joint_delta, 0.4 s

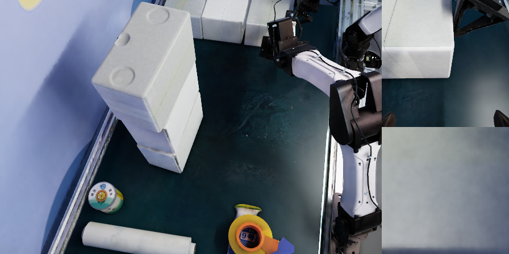R joints -36 66 37 -39 -15 -33, 221 -411 83, 43 1 -90, -1 -100 -2, 95. L joints -57 127 96 -12 25 22, 246 -227 109, -1 -77 -63, -100 1 1, 95. Camera 304 477 896, 19 -40 -90, -96 -25 -10

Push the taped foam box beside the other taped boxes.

R501500501505503498501 L500502503496494499501
